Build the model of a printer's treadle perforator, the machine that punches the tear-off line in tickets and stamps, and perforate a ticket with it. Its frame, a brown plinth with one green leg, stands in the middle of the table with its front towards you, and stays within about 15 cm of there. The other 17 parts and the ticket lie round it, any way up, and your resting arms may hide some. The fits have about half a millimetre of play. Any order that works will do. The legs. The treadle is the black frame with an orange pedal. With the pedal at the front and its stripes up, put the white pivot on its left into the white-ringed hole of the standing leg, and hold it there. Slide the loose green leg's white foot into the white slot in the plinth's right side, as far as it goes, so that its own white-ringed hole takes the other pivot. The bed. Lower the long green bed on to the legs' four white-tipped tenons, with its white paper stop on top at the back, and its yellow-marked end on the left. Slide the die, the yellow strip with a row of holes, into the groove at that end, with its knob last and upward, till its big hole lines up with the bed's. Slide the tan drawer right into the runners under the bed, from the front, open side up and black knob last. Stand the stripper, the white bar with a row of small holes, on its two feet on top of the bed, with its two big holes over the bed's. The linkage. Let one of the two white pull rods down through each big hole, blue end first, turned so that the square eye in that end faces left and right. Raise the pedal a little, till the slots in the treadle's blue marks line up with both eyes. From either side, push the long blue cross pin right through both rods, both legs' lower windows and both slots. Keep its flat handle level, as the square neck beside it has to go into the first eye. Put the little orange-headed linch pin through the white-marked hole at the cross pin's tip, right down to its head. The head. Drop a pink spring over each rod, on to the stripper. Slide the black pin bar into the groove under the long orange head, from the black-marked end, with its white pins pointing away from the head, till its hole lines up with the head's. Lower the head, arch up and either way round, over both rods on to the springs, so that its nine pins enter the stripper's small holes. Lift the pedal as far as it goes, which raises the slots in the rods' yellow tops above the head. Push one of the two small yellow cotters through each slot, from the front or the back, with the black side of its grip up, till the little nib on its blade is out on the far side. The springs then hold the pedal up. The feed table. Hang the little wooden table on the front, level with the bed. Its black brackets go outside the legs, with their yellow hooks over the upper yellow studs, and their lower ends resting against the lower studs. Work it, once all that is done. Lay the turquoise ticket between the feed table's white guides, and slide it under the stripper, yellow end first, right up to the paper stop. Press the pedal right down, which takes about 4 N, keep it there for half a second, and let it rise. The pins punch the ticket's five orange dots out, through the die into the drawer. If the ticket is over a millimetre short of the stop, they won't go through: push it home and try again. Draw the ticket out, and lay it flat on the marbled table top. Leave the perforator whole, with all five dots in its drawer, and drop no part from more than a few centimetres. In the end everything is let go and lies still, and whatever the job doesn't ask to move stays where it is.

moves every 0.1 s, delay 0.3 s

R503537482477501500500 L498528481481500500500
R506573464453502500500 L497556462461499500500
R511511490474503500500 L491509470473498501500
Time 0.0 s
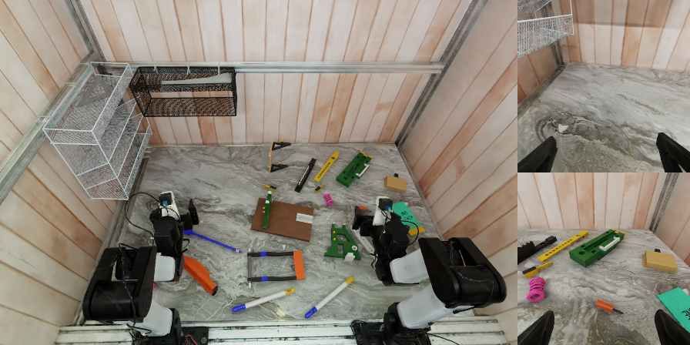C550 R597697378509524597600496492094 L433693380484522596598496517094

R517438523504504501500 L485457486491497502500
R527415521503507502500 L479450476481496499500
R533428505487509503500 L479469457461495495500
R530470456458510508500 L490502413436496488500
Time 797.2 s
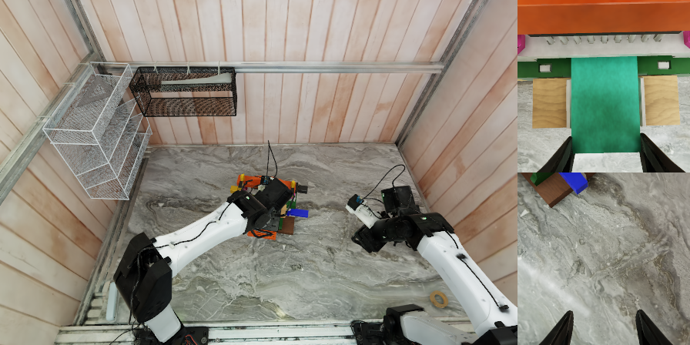C550 R579686347478590538580494559060 L506684360507587548599501484059

R546448499512541502513
R545446501515536499509
R540447502518530496511
R537448504519526495507
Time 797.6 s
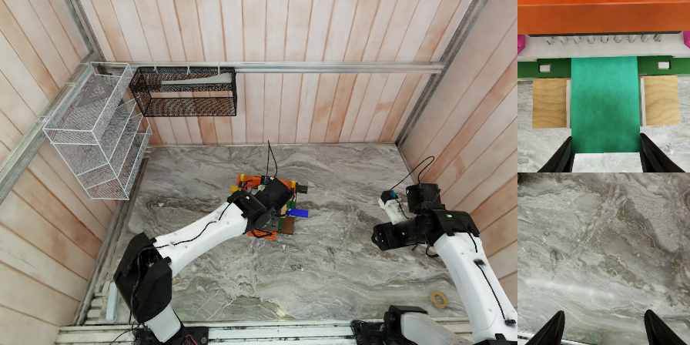C550 R595680341494594534599501515076 L506684360507587548599501484059

R529453503518522495508
R524456503518519495505
R516462509518512495500
R512465516518506495500
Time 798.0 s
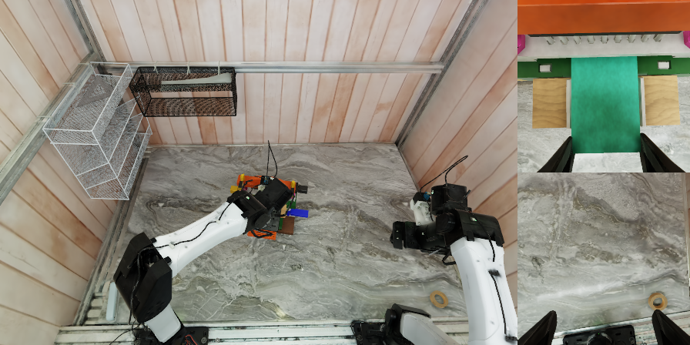C550 R606673335506595531598499482090 L506684360507587548599501484059

R509466522519502495500
R509466525520501494500
R508467526520500494500
R508467527520499494500
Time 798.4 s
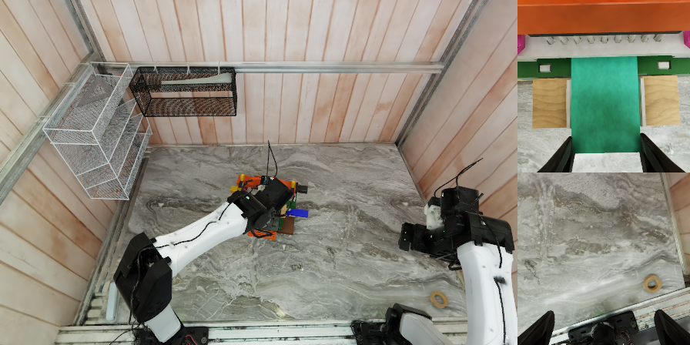C550 R608671330510595528595499469093 L506684360507587548599501484059

R508470526519499494500
R507477523516499495500
R506485519512499496500
R505491516508499497500
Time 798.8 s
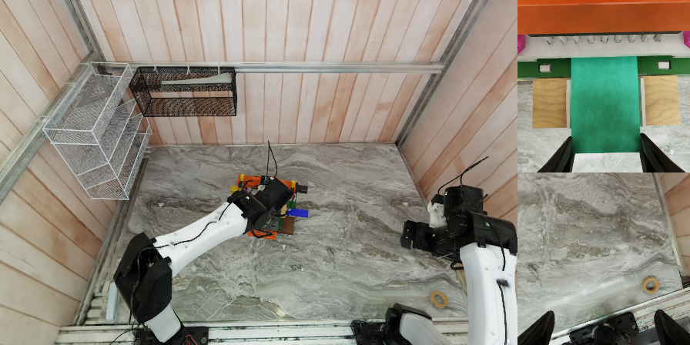C550 R609668331512594533595499468093 L506684360507587548599501484059

R503493513506499498500
R502495509504499499500
R501497505
R500499502
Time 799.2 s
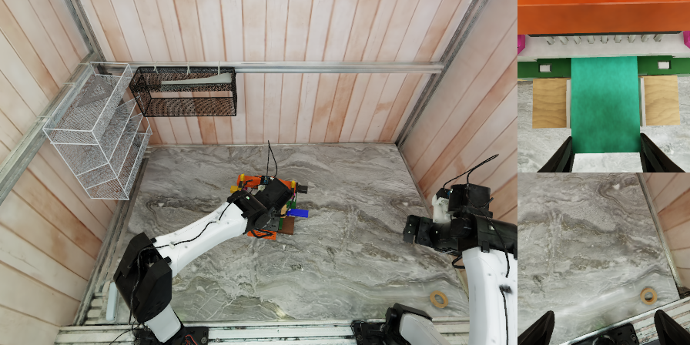C550 R610664335515590541595499467093 L506684360507587548599501484059

hold
hold
hold
L500499496
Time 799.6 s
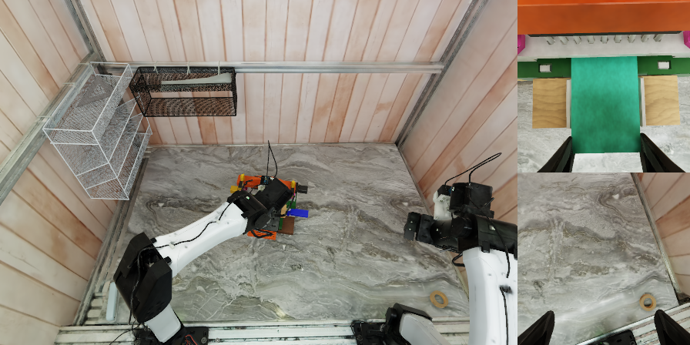C550 R611663336516588544595499468093 L506684360507587548599501484059

L500499491
L498499483
L496499477
L495499472
L494499468496500500490
L492499465494500500490
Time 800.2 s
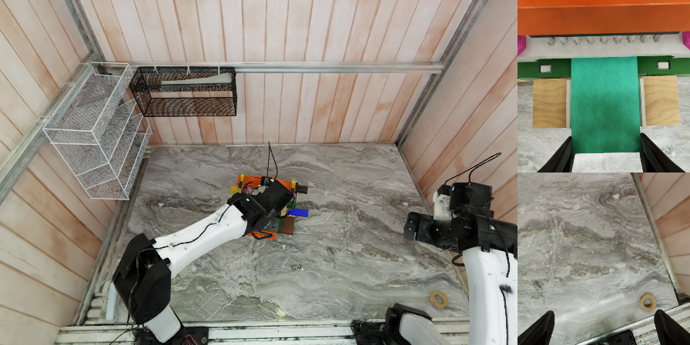C550 R611663336516588544595499468093 L506684360507586551599501485059

L492499465493501500490
L491499462491501501490
L491499461490501501490
L491499460490502501490
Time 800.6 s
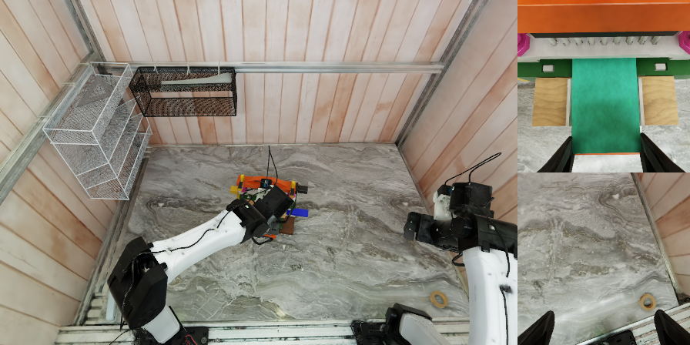C550 R611663336516588544595499468093 L506684360507583556599501486059

L491499458490502501490
L490499457490502501490
L491499463490502501490
L492499468490502500490
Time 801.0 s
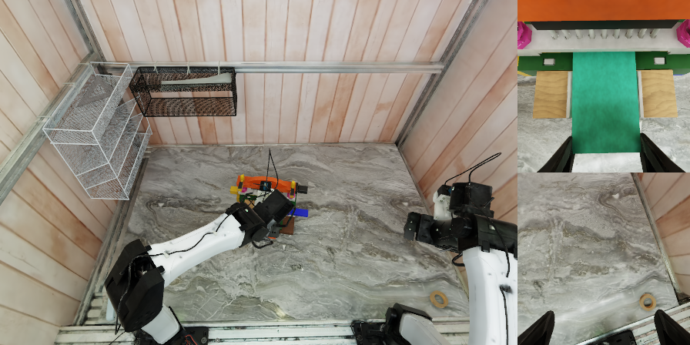C550 R611663336516589544595499468093 L506684358507582557599501487059

L492499471490502500490
L493499472490502500490
L493499473491502500490
L493499473491502500490
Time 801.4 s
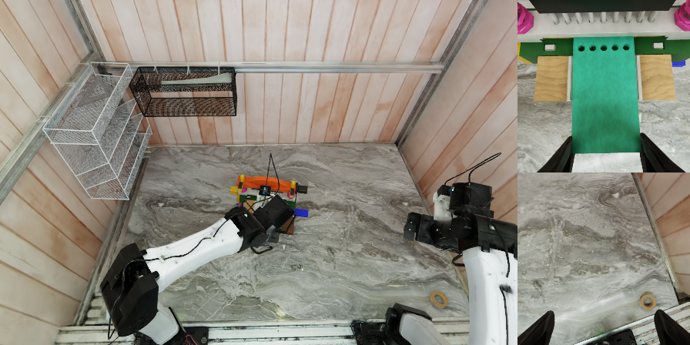C550 R611663336516589543595499468093 L505684354507583556599501486059

L493500476491502501490
L494501482493501501490
L495503489494500502490
L496504493496500502490
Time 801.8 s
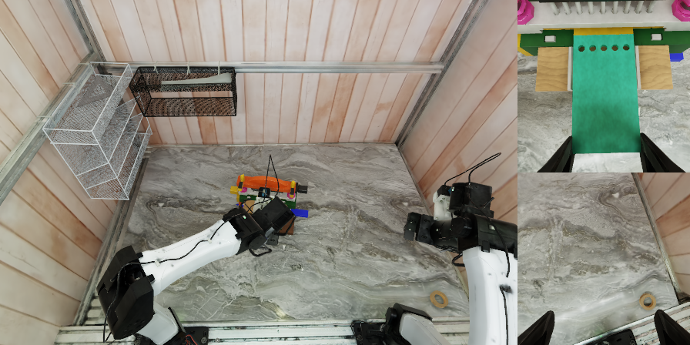C550 R611663336516589543595499468093 L505684351508584554599500486059

L494506496496500504490
L491506499497499505490
L491506499498499505490
L492507500498499504490
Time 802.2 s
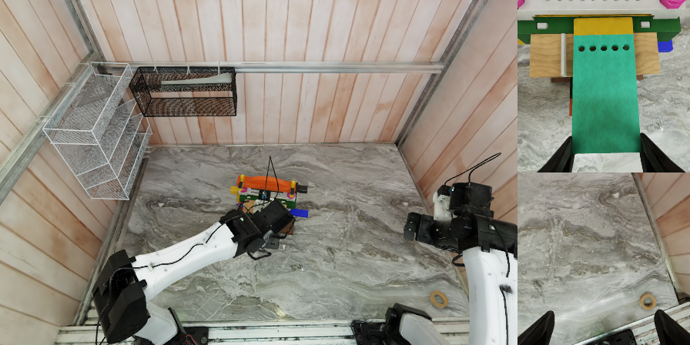C550 R611663336516589543595499468093 L506682348511585551599497484059

L493507500498499504490
L494506499498499504490
L494506499498499504490
L494507500499499504490
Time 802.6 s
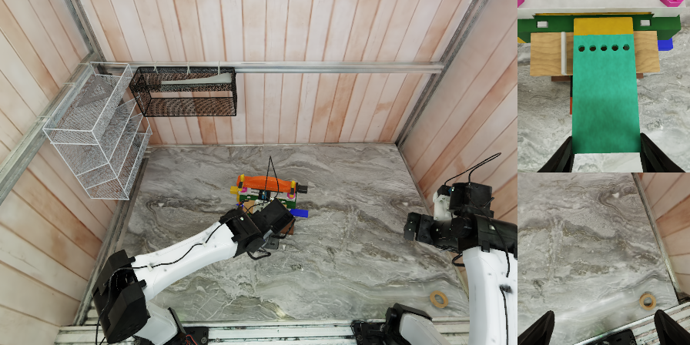C550 R611663336516589543595499468093 L505682347511586550599497483059

L495507500499499503490
L495507500499499503490
L495506500499499503490
L496506499
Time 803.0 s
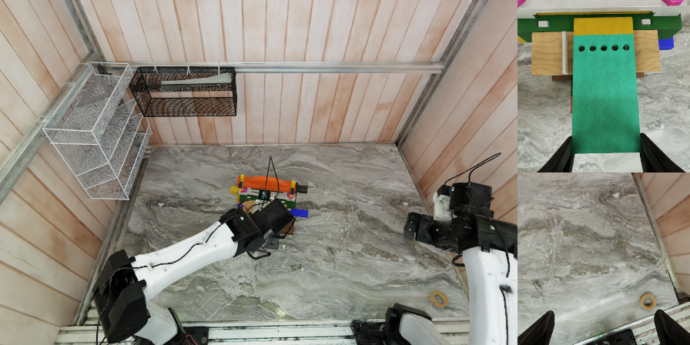C550 R611663336516589543595499468093 L505682347511586550599497483059

L496506499
L497505498
L498504498
L498504498
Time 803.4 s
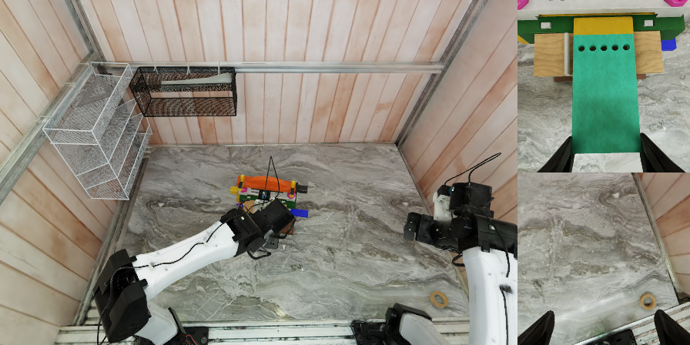C550 R611663336516589543595499468093 L505682348509586551599499484059

L498503499
L498503499
L498503499
L499503498
L499502498
L499502498
L499501498
L497494492
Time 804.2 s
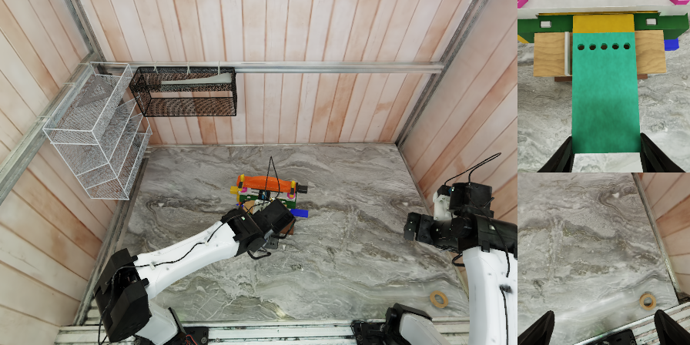C550 R611663336516589543595499468093 L505683348509586550599499484059

L495487485498501502490
L487485476496501505490
L480482468494501508490
L476474464496495505490
L471470461497490502490
L468468464503485495490
L471466470509483488490
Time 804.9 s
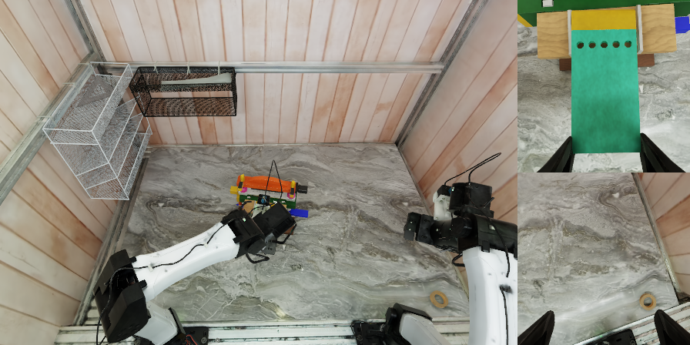C550 R611663336516589543595499468093 L502683342503589545598505482059

L478481489516483481490
L484494507522483476490
L485516523523480477490
L489526534523477477490
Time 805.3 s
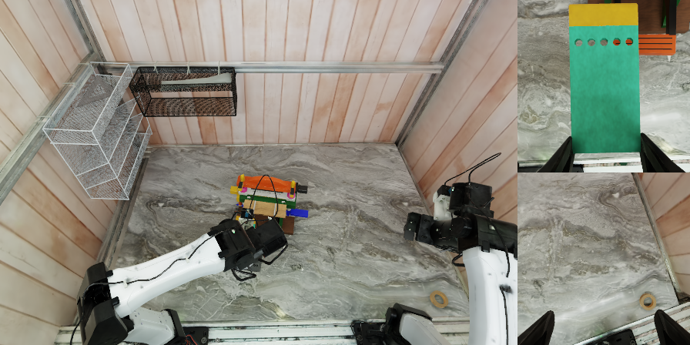C550 R611663336516589543595499468093 L488681328493592539599511493059

L490531539521476480490
L491532540520476483490
L491525535516481488490
L490520530513484493490
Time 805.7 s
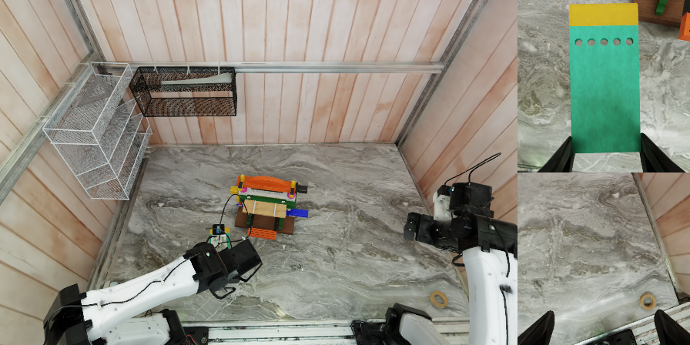C550 R611663336516589543595499468093 L473695326487589543599508513059

L500509533513489493490
L509502536515492492490
L517499537517496491490
L519499535517498491490
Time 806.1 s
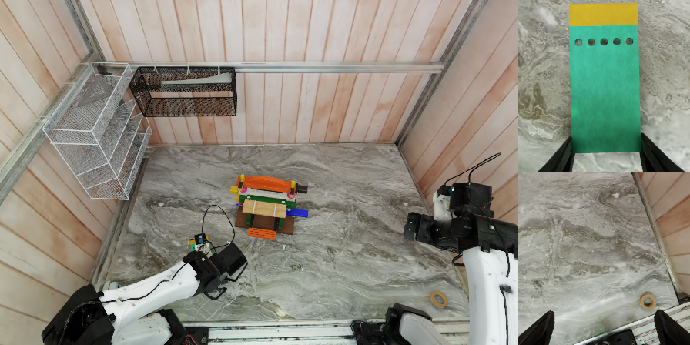C550 R611663336516589543595499468093 L461712327476589538593511534059

L518501530516499492490
L516504525513500493490
L514503520510501494490
L514501516508501494490
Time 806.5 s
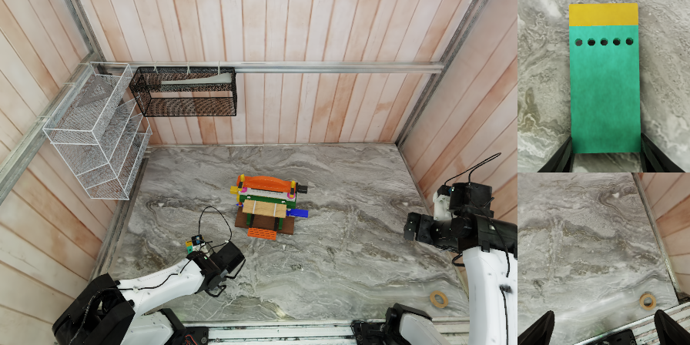C550 R611663336516589543595499468093 L459717330473588539591510540059

L513500511505502495490
L512500508504502495490
L512500507503502495490
L512500507503503495490
